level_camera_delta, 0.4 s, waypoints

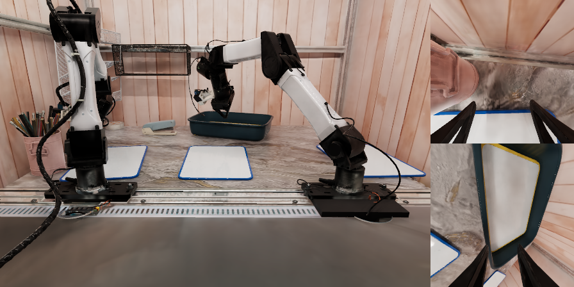R 44 193 1069, 20 82 53, 27 -57 78, 48. L -465 276 860, -57 82 -8, -12 1 99, 89. Camera 314, 0 29 96, 100 0 0

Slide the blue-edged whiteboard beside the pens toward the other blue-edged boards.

R500500500500500500501 L497513500500500500501
